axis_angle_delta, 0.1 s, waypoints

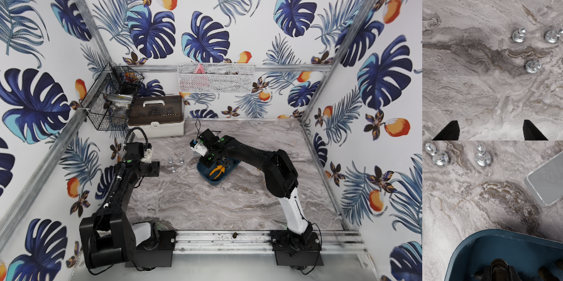R 352 88 98, 24 36 -90, 85 -53 1, 14. L 283 339 132, 48 1 -88, 2 -100 0, 60. Camera -140 47 875, 63 1 -78, 0 -100 -1

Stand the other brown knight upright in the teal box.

right position: -0.1 0.2 -0.1; rotation: 0.61 0.28 0.74 0.7; gripper: 0.0
left position: 0.2 -0.2 0.5; rotation: -0.12 -0.87 -0.48 1.5; gripper: 6.0
